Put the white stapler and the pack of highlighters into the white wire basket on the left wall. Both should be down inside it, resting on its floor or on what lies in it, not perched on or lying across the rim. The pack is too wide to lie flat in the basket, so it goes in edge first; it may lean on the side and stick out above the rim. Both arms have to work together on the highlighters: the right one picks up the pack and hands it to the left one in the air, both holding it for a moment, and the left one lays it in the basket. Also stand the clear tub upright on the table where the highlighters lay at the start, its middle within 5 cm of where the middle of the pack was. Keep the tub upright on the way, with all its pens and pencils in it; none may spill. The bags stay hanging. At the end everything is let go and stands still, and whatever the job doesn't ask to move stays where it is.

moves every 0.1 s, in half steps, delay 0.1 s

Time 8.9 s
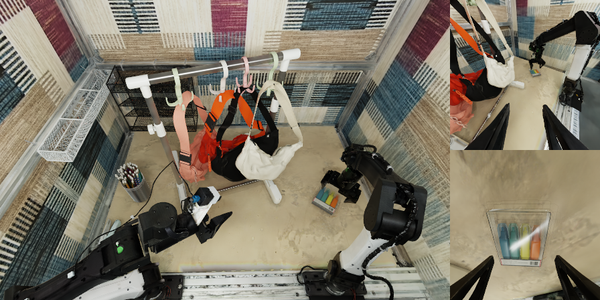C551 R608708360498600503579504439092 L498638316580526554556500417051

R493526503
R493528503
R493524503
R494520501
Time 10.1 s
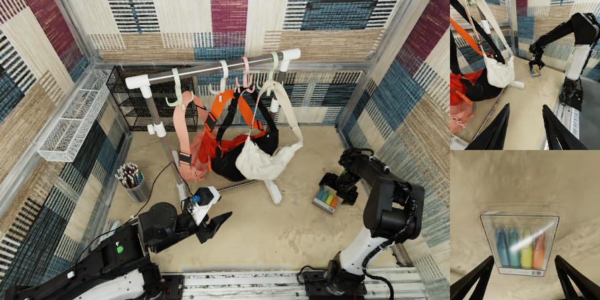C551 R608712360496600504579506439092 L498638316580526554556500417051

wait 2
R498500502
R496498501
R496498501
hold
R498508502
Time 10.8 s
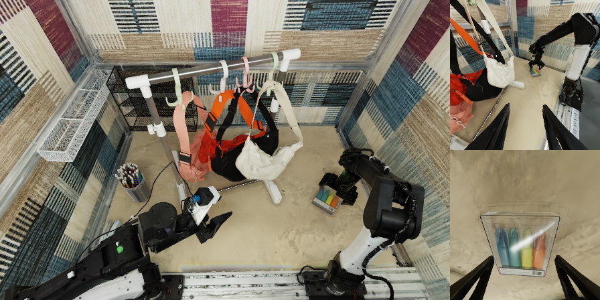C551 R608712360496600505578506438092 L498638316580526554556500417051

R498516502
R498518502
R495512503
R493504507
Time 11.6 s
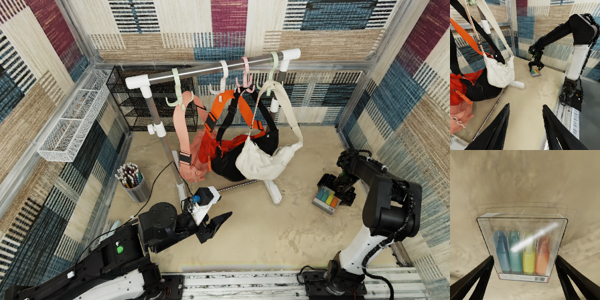C551 R607715361496600504578506438092 L498638316580526554556500417051

R493500507495498493500
R492502509495498493500
R497500507494498491500
R499502504494500491500
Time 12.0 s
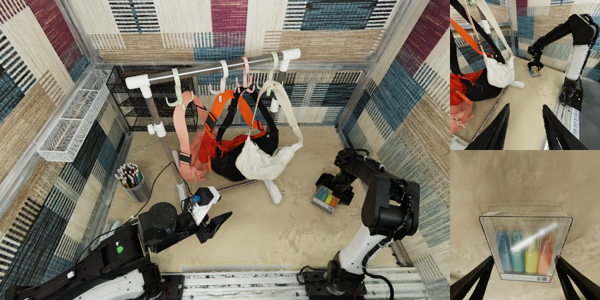C551 R605715361497600504578505438092 L498638316580526554556500417051

R499502504492500490500
R499504504492498490500
R499508504492498490500
R500514502492498490500
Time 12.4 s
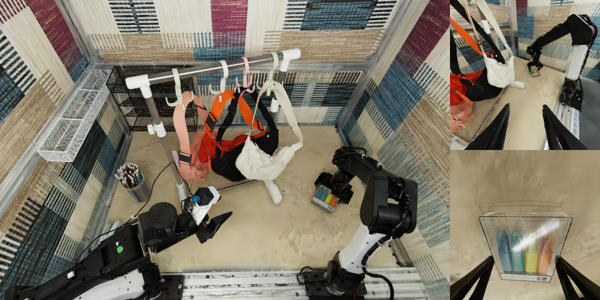C551 R605714362500600501578501438092 L498638316580526554556500417051

R500514502494498491500
R500514502495498493500
R500514502495498495500
R500514502495498495500
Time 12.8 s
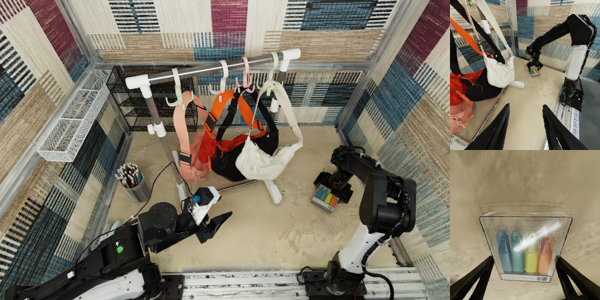C551 R605714362501600500578499438092 L498638316580526554556500417051

R500514500495498495500
R500514500497498495500
R500516500497498495500
R500516500497498495500
R500516500495498495500
R500514500495498495500
R500516500498498498500
R500518502502498502500
R500518500
R498518498
R498518500
R500518498
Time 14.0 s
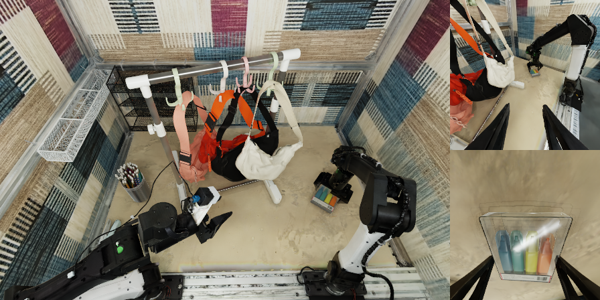C551 R605714362500600501578500437092 L498638316580526554556500417051

R500518498
R500518498
R500518498
R500518498
R500518498
R500518500
R500518498498502498500
R500520498498506498500
R500520500
R500520498
R500518498498494498500
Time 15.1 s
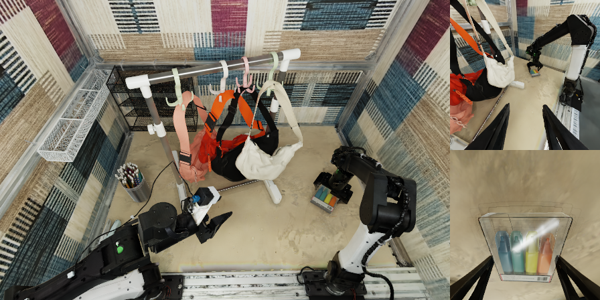C551 R605715362500600501577501436092 L498638316580526554556500417051

R500518498498486498500
R500516498498486498500
R501516496496488497500
R501516496496494497500
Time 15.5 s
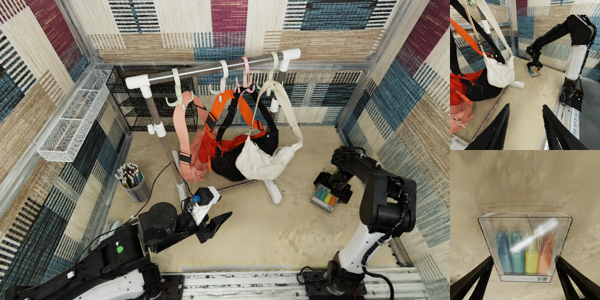C551 R605715362500600502579502438092 L498638316580526554556500417051

R501514496496500497500
R501514496
R501514496
R501514496
R501514494
R501514494
R501514494
R501514494
R501514494
R501514494
R501514494
R500508498
R500504500
R500504500496500497460
R500504502496500497460
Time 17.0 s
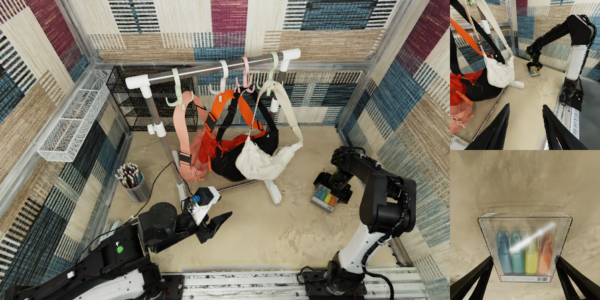C551 R605715362500600502579502438092 L498638316580526554556500417051

R500504502496500497460
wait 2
R494458499
R489414496
R468378488506500503490
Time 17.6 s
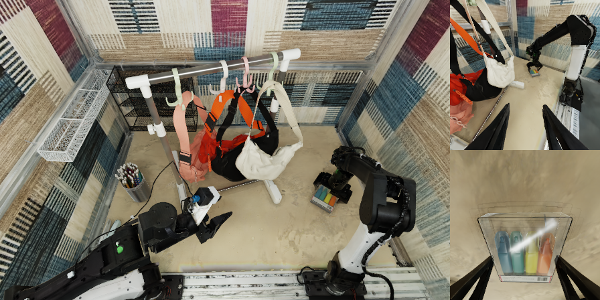C551 R604713362499600499579500438092 L498638316580526554556500417051

R452354483515502509490
R431360466527506519490
R414376461531508528490
R408406460534508533490
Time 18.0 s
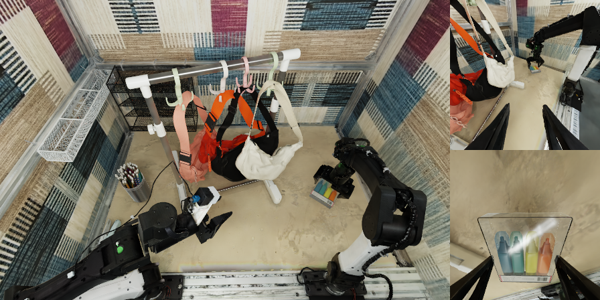C551 R596695360494599512577512438092 L498638316580526554556500417051

R406432457530508534490
R426452471523508529490
R430448482529508530490
R427444488535508531490
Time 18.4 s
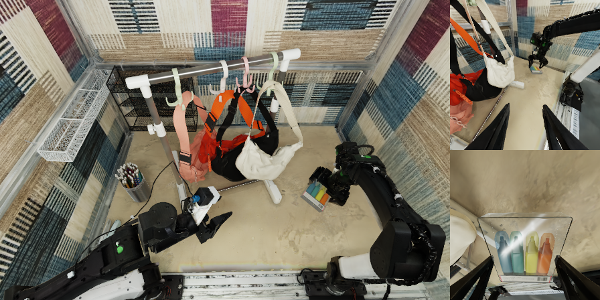C551 R584688353481596521572528437092 L498638316580526554556500417051

R437446490533508527490
R431438491537508528490
R428436494539508530490
R436444496533506527490
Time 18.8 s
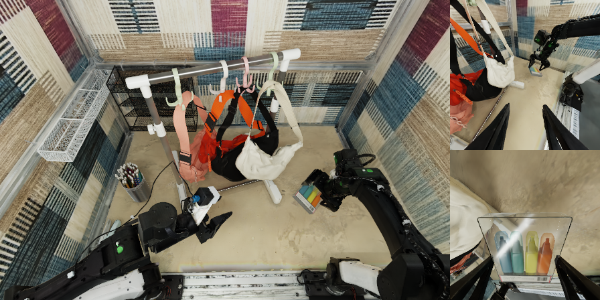C551 R574683348471589534566545440092 L498638316580526554556500417051

R434438495537508530490
R431434497539510532490
R438440496535508527490
R435430498539510530490
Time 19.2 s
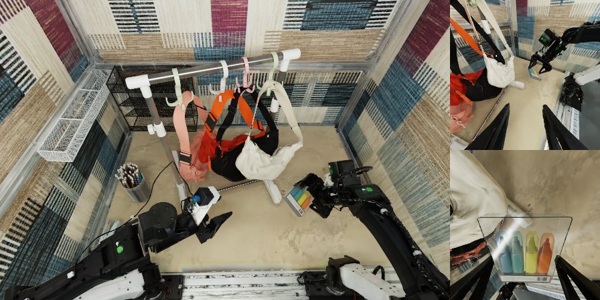C551 R563679343461580545559559445092 L498638316580526554556500417051

R435426502543512533490
R444434503537512528490
R444426503541516530490
R442420507543518533490
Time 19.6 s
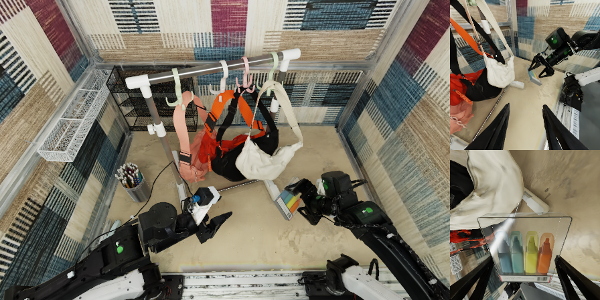C551 R553674339452570554550572452092 L498638316580526554556500417051

R448426506541516530490
R450416507542520535490
R447408510546524537490
R453412509542522535490
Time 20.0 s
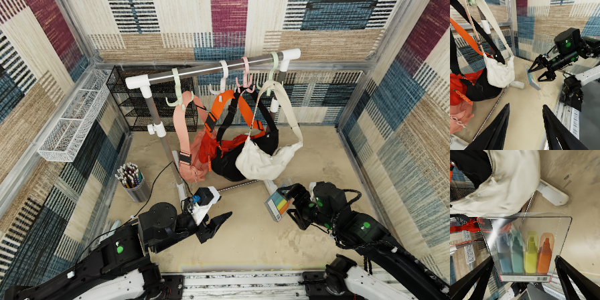C551 R542670334446557562543582462092 L498638316580526554556500417051

R453406509543524541490
R453398511546528546490
R458404508541524543490
R458400506540524544490
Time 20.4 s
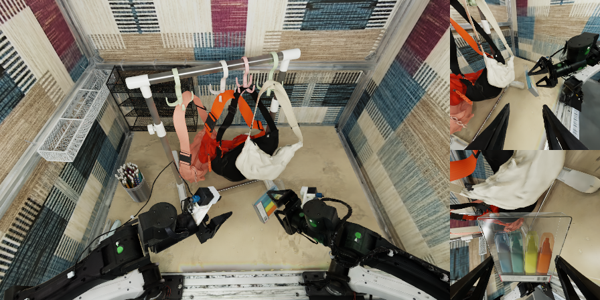C551 R532665330441542569533591474092 L498638316580526554556500417051

R463398511538526546490
R463402503538522546490
R478412506529520540490
R488414510525520538490
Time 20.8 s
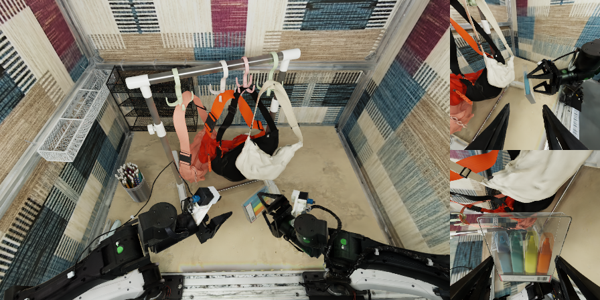C551 R524661329442527577522596484092 L498638316580526554556500417051

R490416508524516535490
R489420502522514533490
R490430500521510529490
R494434499519510526490
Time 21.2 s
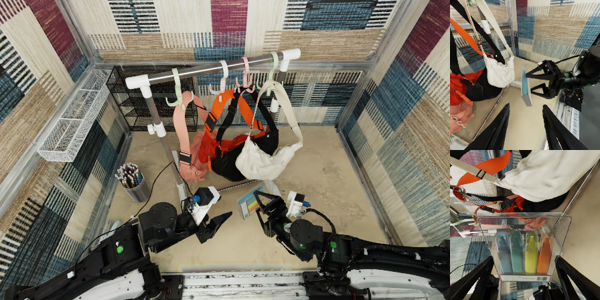C551 R520657329443516581514599490092 L498638316580526554556500417051

R496438499517510526490
R496438499516508523490
R496440499516508523490
R500442500514506523490
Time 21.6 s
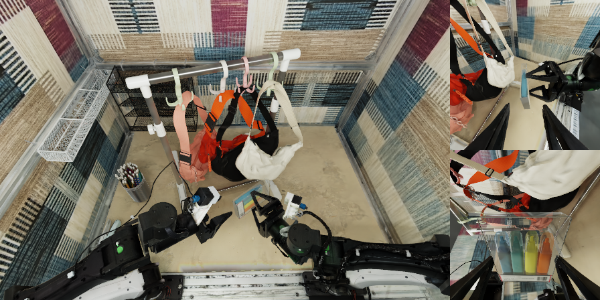C551 R518654328444510582509599494092 L498638316580526554556500417051

R504448499512506521490
R508452500509504518490
R508456500507504516490
R508458502508504514490
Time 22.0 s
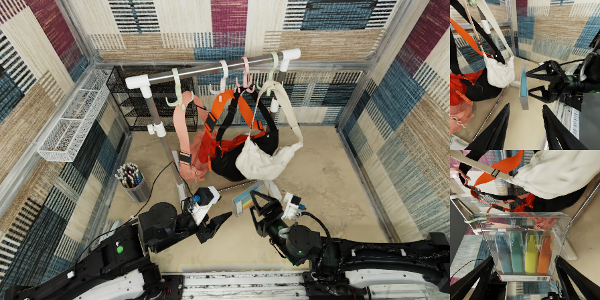C551 R517653328445506583506600497092 L498638316580526554556500417051

R508460500506504511490
R508462500506502511490
R508464500506502511490
R506468501504502511490
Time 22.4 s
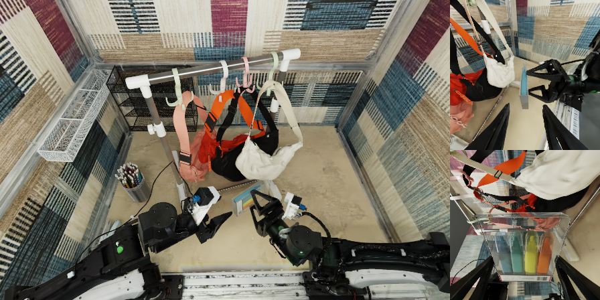C551 R518651328445504584504600498092 L498638316580526554556500417051

R504478501502500509490
R500488500
R500492500
R498494500
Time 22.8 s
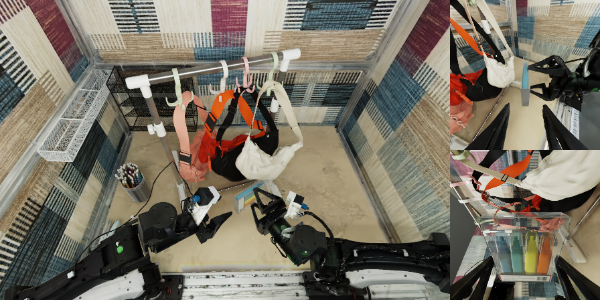C551 R519648328446501584500600499092 L498638316580526554556500417051

R498496500
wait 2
L519506516
L535512529
L541514530
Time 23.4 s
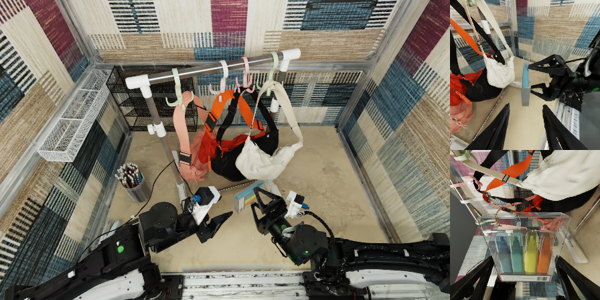C551 R519647328446500584500600500092 L500639317580526554556499417051

L539514528
R498504500 L533508521
L529504520
L523504517
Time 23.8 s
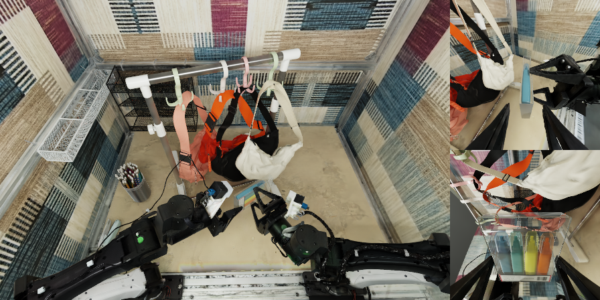C551 R519647328446500584500600500092 L506641322580528554556499417051

L520508514
L516508511
L516508511
L516510513
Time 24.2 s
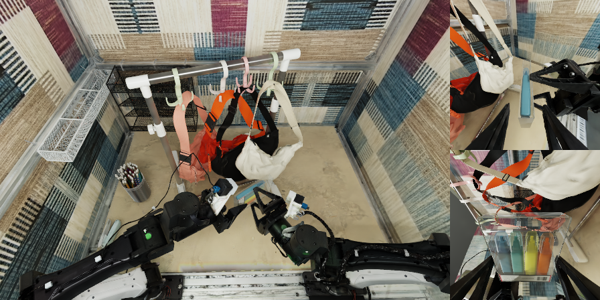C551 R519648328446500584500600500092 L509641323580527554556499417051

L516512513
L514510511
L509506506502502498485
L506506503502502498485
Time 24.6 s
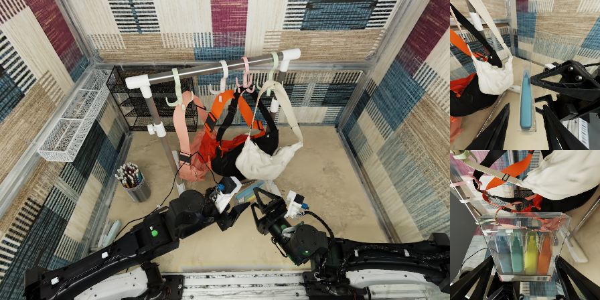C551 R518648328446500584500600500092 L511642325580527554556499417044

L502506502502502500492
L502510502
L500512502
L500512502
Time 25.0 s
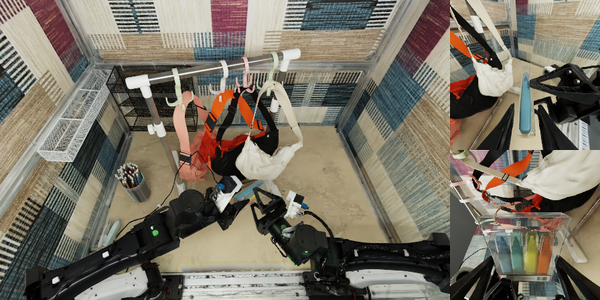C551 R518648328446501584500600499092 L511641325580526554556499417036

L502512500500500502464
L502512500500500502464
L500510500500500502481
L500510500502500502481
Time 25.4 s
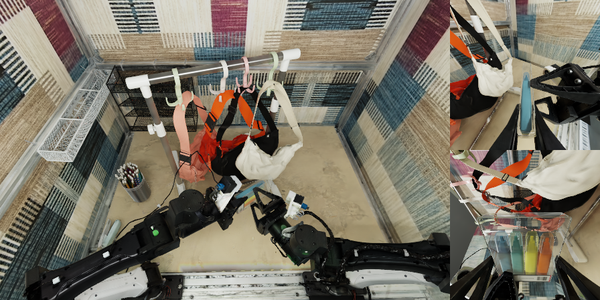C551 R518648328446501584500600499092 L511642325580526554556499417019

L500510500501500504481
L500508500
L500506500
L500508500
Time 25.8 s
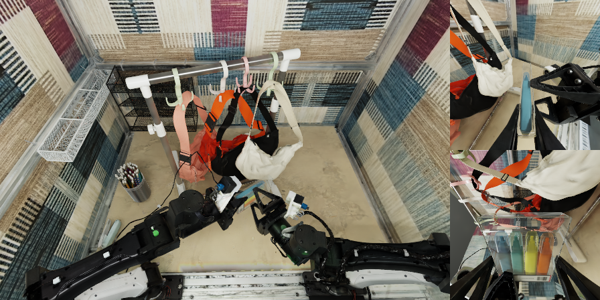C551 R518648328446501584501600499092 L511642325580525554556499417019

L500508500
L500506500
L500506500
L500506500
L500506500
L500506500
L498504500
L498504500
L498504500
L500504500
L498504500
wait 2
L500504500
L500506500
L498504500
hold
L498504500
L500506500
L500506500
L500504500
L498504500
R502500500500500500514 L498504500
L498504500
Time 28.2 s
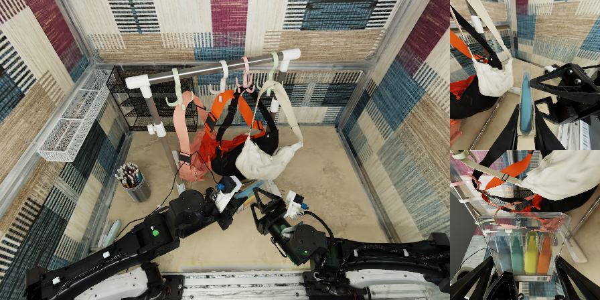C551 R518648328446501584501600499092 L511642325580525554556499417019

L500506502
L500506502
L498504502
hold
